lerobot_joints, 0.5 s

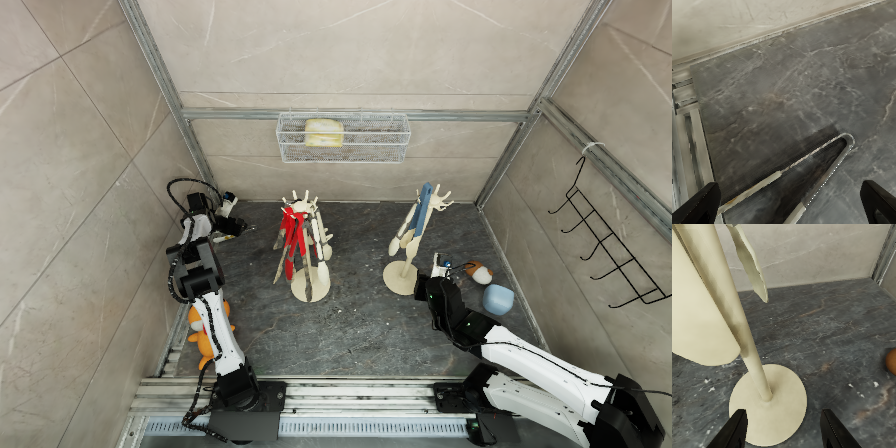R joints 39 55 27 -1 39 23, 293 -205 175, 92 -7 -39, -10 -99 -5, 50. L joints 24 140 116 -33 28 36, 576 471 64, 64 -24 -73, -36 -93 -1, 93. Camera -114 72 885, 64 0 -77, 1 -100 1
{"right_j1.pos": 39.2, "right_j2.pos": 55.4, "right_j3.pos": 26.8, "right_j4.pos": -1.5, "right_j5.pos": 39.1, "right_j6.pos": 22.8, "right_grip.pos": 53, "left_j1.pos": 23.7, "left_j2.pos": 139.9, "left_j3.pos": 115.7, "left_j4.pos": -32.7, "left_j5.pos": 28.0, "left_j6.pos": 36.4, "left_grip.pos": 98}

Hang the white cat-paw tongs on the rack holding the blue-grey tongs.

{"right_j1.pos": 24.7, "right_j2.pos": 38.0, "right_j3.pos": 37.6, "right_j4.pos": -36.6, "right_j5.pos": 16.1, "right_j6.pos": 11.2, "right_grip.pos": 53, "left_j1.pos": 23.6, "left_j2.pos": 148.0, "left_j3.pos": 134.0, "left_j4.pos": -51.9, "left_j5.pos": 25.4, "left_j6.pos": 45.4, "left_grip.pos": 100}
